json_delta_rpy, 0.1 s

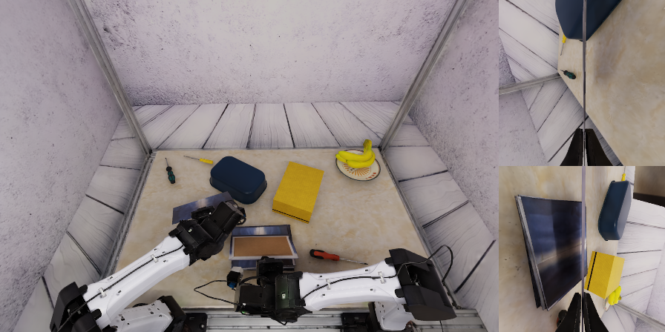R 151 25 133, 80 12 -59, 59 -1 81, 2. L 271 213 198, 77 29 -58, -54 -20 -82, 1. Camera -130 58 880, 66 1 -75, 0 -100 -2

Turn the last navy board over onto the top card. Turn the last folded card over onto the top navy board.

{"right": {"position": {"x": -0.2, "y": -1.9, "z": -3.2}, "rotation": {"roll": -0.6, "pitch": 0.0, "yaw": -0.1}, "grip": 0.00}, "left": {"rotation": {"roll": -0.1, "pitch": 0.1, "yaw": 0.1}, "grip": 0.00}}
